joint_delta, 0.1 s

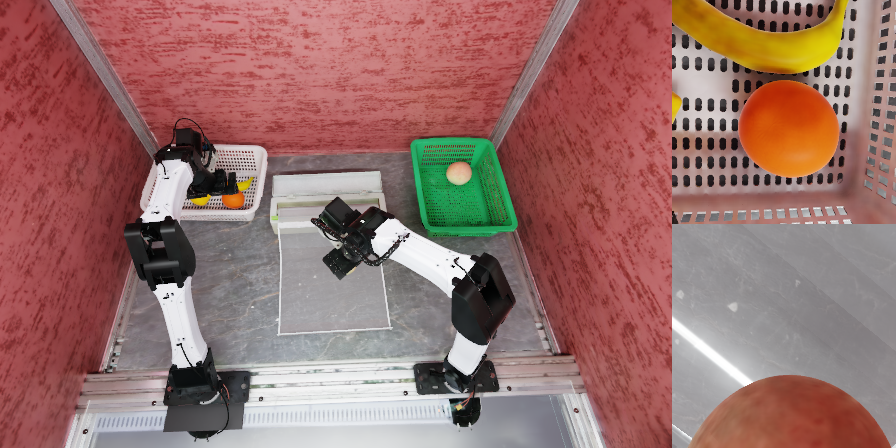R joints 44 102 83 -58 -1 3, 274 -40 119, 16 17 -97, 66 -75 -3, 69. L joints 4 130 122 -62 9 1, 520 315 112, 33 -13 -94, -1 -99 14, 91. Camera -115 -1 948, 52 -2 -85, -4 -100 0

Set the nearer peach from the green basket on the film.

R531519457579508522498
